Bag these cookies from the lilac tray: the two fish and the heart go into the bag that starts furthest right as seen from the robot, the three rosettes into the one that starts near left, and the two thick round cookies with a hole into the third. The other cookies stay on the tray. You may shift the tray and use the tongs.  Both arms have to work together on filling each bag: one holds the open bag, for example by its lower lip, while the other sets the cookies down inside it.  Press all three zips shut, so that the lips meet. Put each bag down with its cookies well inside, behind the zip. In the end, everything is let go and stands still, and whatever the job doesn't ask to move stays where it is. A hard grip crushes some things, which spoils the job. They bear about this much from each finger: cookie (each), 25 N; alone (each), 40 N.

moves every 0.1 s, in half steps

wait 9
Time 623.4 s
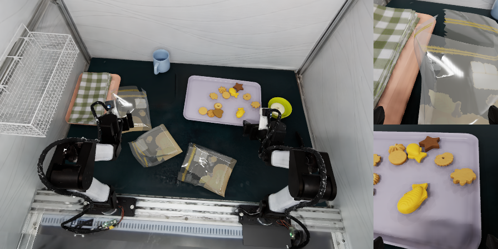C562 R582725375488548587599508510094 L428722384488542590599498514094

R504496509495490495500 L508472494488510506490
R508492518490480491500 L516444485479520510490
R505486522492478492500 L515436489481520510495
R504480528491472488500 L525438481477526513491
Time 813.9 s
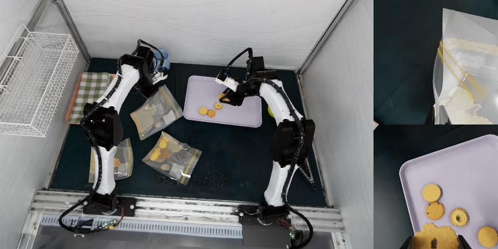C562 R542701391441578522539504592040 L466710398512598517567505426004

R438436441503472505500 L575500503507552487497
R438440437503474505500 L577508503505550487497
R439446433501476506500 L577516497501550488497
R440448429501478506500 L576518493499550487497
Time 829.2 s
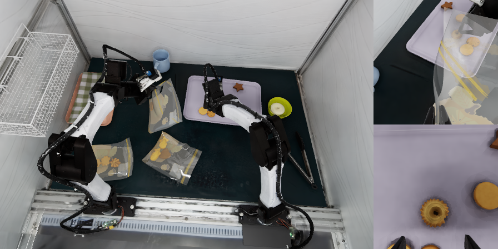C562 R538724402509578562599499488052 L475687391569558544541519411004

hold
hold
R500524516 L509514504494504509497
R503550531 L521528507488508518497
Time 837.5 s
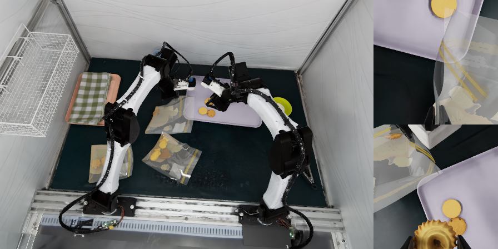C562 R528698383444578526546503589039 L494712395532595504512500401004

R430456410501434513500
R419472416499438514500
R414492425497446514500
R414518446495462511500
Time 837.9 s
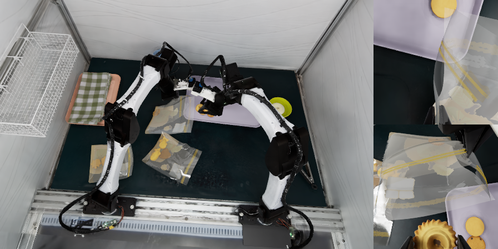C562 R518697374438577511521503598039 L494712395532595504512500401004

R414536462495474511500
R419538476497484512500
R430538484497490512500
R439532490498494510500
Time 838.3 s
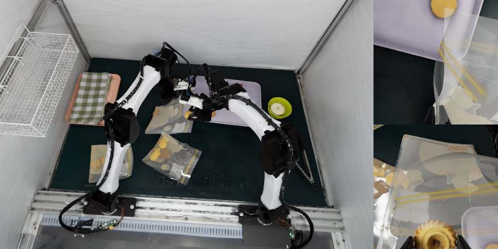C562 R507705371436577506513504599039 L494712395532595504512500401004

R452520495498496510500
R460516495498498508500
R466514494496498507500
R469516491497498505500
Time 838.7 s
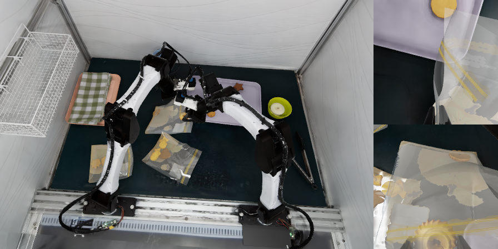C562 R502708372435576507514503599039 L494712395532595504512500401004

R472516489495498505500
R474514488495496505500
R478510489495496505500
R480510487495496503500
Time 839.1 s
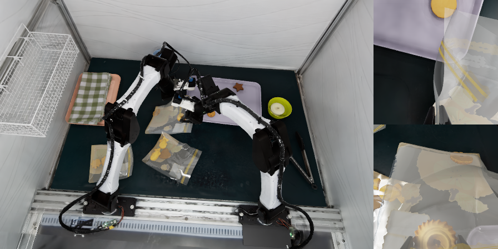C562 R500710372435576507514503599039 L494712395532595504512500401004

R478510487497496503500
R478508487497496505500
R480506487497496505514
R486506489495496505514
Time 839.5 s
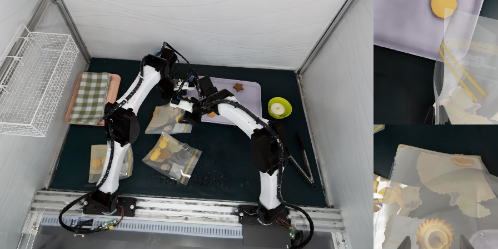C562 R498711372435575507514503599048 L494712395532595504512500401004

R489504487495496503509
R489502487495496503500
R489502485495496503500
R489500485495496505500
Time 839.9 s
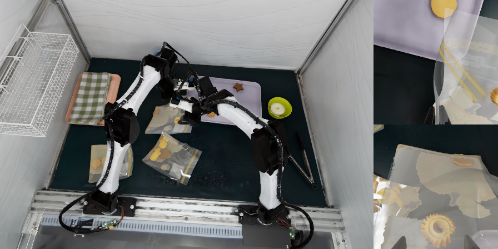C562 R498711372435575507514503599052 L494712395532595504512500401004

R491502488495496503500
R494500490495496503500
R496500491495496503500
R495496493
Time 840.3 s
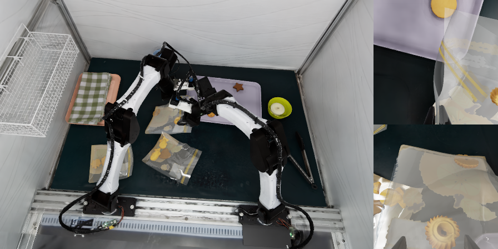C562 R497712371434575505513504599052 L494712395532595504512500401004

R497496495
R499496496
hold
hold
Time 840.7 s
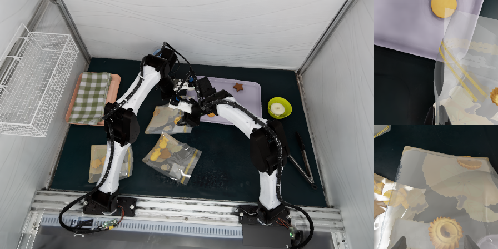C562 R497712370434575504512506599052 L494712395532595504512500401004

hold
R500496502
R500496502
R499496504
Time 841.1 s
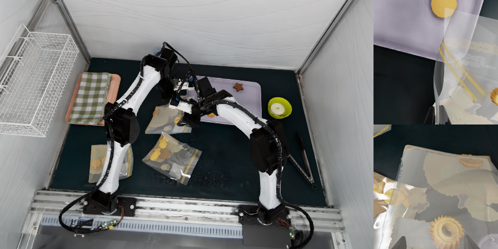C562 R497712370434575503512506599052 L494712395532595504512500401004

R499496504
R499496504
R499496504
hold
hold
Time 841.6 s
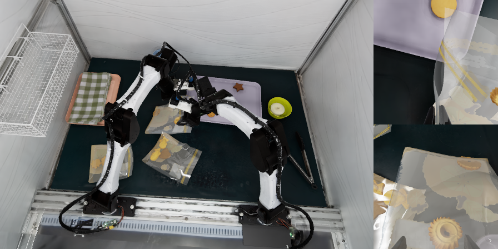C562 R497711370434575504512506599052 L494712395532595504512500401004

hold
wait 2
R522480501
R543458501
R543458501
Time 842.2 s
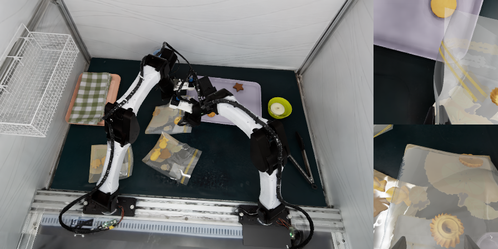C562 R498711370434575503511506599052 L494712395532595504512500401004

R553440500
R562422498505500503500
R559414495507500506500
R566410501507500506500
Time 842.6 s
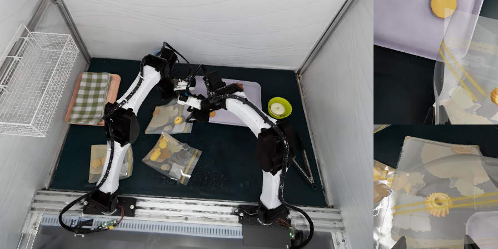C562 R507705371435576503513507599052 L494712395532595504512500401004

R571416504505500505500
R571428504
R569450520503506503500 L491494502498500489497
R564466535502512500500 L483486502497500479497
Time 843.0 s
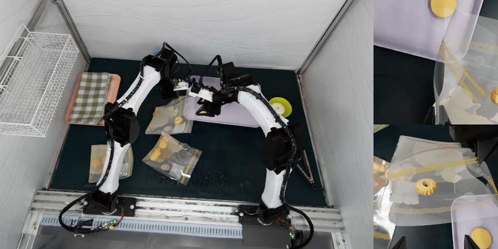C562 R516698375434575505515506599052 L494713395532595503512500401004

R557478548502516500500 L479478503496500470497
R559498555502522500500 L478458507502500464497
R564524553498528498500 L486444509505502460497
R567540550497532497500 L494442507505504460497
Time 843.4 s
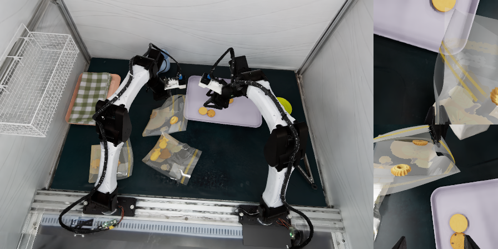C562 R526695384435574515525503597052 L487712395545590500515493401004

R571550549497536495500 L497446505505506458497
R575556550497538493500 L494454501503506460497
R577554550499540494500 L490456498501506459497
R580548553501542494500 L491450502503506458497
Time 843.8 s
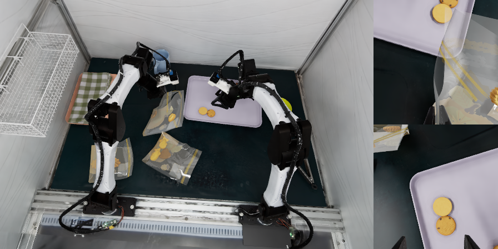C562 R536703390439576523541505591052 L484710396559581499514489402004

R582548554503542495500 L492448500503506458497
R582544554503542495500 L492446498503506458497
R580546553504544493500 L499452496503506468497
R578552553504544493500 L505458495505504479497
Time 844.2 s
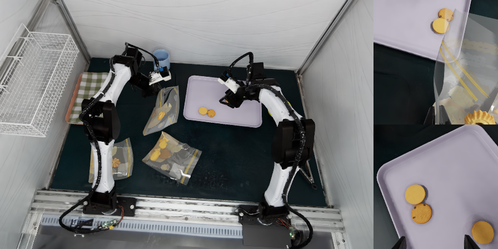C562 R546708396445576533555504583052 L481707397569572498512486402004

R573556549503542495500 L512466492505504485497
R559546538501532494500 L512470492505504489497
R552542532503530495500 L512470492504504491497
R543536528503526495500 L510472494504504491497
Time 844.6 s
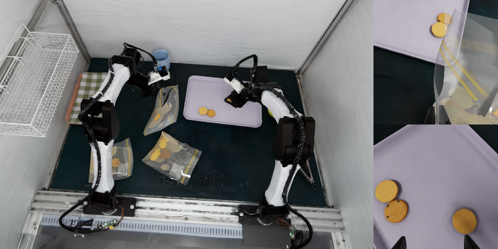C562 R554715402452577541568502574052 L481705397572569498511486402004

R542536524503526497500 L507474495506504493497
R540534521503524497500 L505480497503502495497
R539532517501522496500 L503488497
R535530516501520496500 L502498498
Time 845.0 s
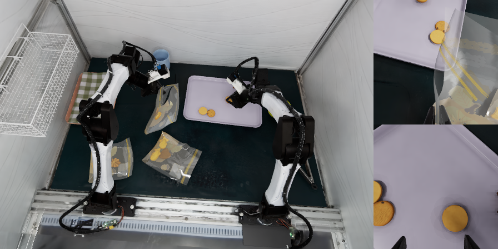C562 R557718404456577545573502568052 L482702397574567499510488401004

R531526515501518496500
R532528511501516496500
R531528509501516496500
R531528509501516496500
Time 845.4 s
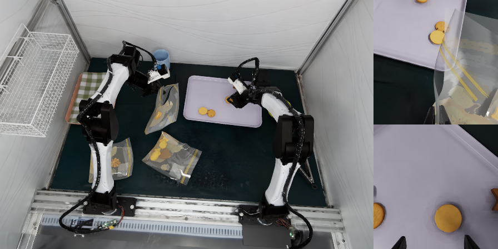C562 R559720405458577547576501565052 L482702397574567499510488401004

R527522506501514496500
R523518505500512498500
R522514503500510498500
R522514503500510498500
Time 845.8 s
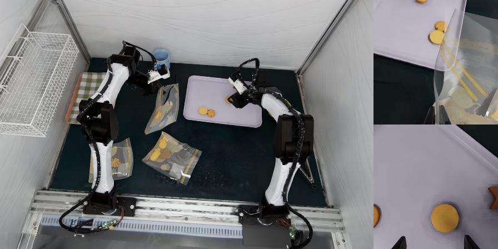C562 R560721406459577549577501564052 L482702397574567499510488401004

R520514502498510498500
R518514500498508498500
R516512500498508498500
R510508500
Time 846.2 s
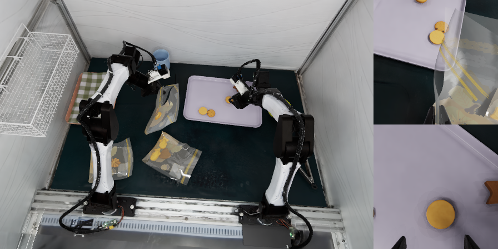C562 R562723406461578549579501562052 L482702397574567499510488401004

R506504501
hold
hold
hold
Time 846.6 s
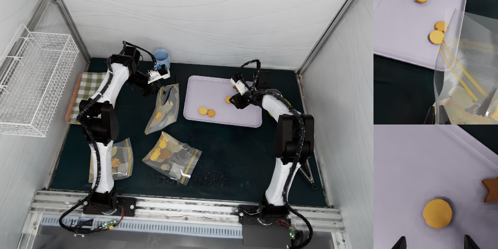C562 R562723406462578550579500561052 L482702397574567499510488401004

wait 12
L491508512505494515497
L483514523507490530497
L476522532511486541497
L472530535514484548497
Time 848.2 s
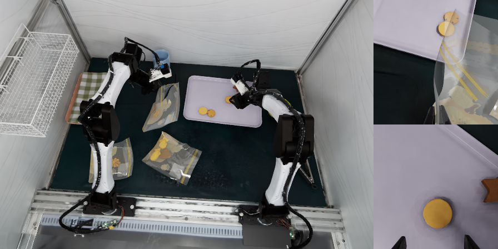C562 R562723406462578550580500561052 L480703399565576505514494401004

L467546536511482552497
L466550541512480554497
L465550547514480555497
L464554551514482555497
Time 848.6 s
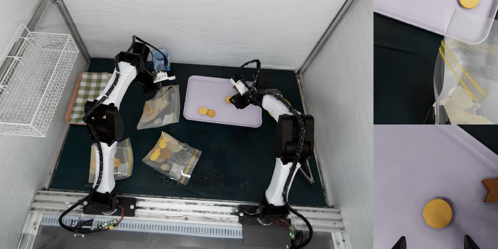C562 R562723406462578550580500561052 L478707403547588512521502402004

L464558551514482556497
L462560551514482556497
L463558545512482554497
L464550541510484547497
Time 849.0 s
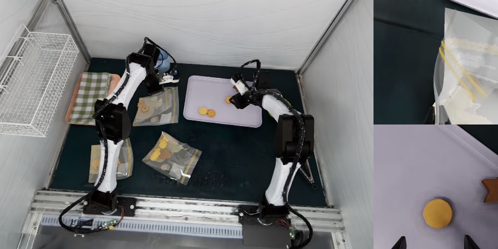C562 R562723406462578550580500561052 L475716409519596520524515404004

L467540536509486541497
L470528526507488530497
L475526513504492519497
L480524508501494513497
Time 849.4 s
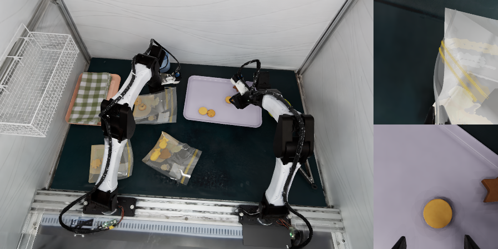C562 R562723406462578550580500561052 L472719413506597524525521406004

L487528505500496508497
L488534506501496506497
L491538504
L492534506
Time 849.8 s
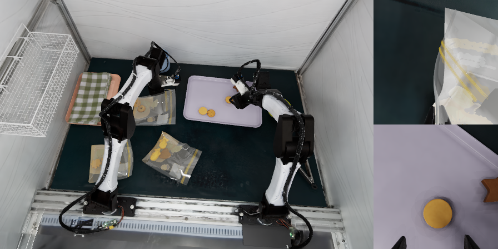C562 R562723406462578550580500561052 L471723412504598522526520406004

L494520509
L495510511506498501514
L495504511506498501513
L496502509504498501510
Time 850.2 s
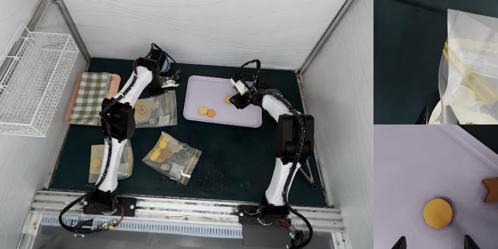C562 R562723406462578550580500561052 L471724413504597523526521406016

L495502505
L495504505
L495504505
L495502505
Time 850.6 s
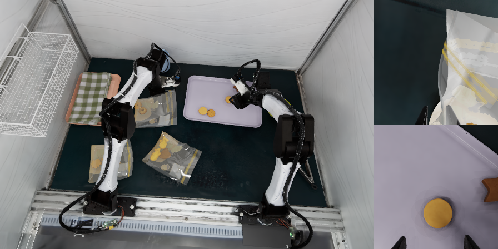C562 R562723406462578550580500561052 L471724413504597523526522406016

L495502503
L496502501
L496502501
L496500499
